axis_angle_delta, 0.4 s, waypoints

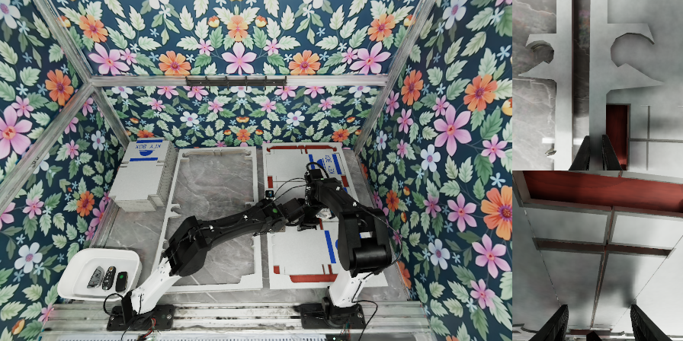R 307 -226 68, -1 30 -95, -100 -10 -2, 59. L 303 -111 67, 43 4 -90, 2 -100 -4, 13. Camera -107 -62 916, 62 0 -79, -1 -100 0

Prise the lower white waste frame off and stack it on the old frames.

right position: 0.1 0.1 -0.4; rotation: -0.76 -0.65 -0.04 0.4; gripper: 6.0
left position: 0.2 0.1 2.8; rotation: -0.60 -0.80 -0.06 2.1; gripper: 0.0
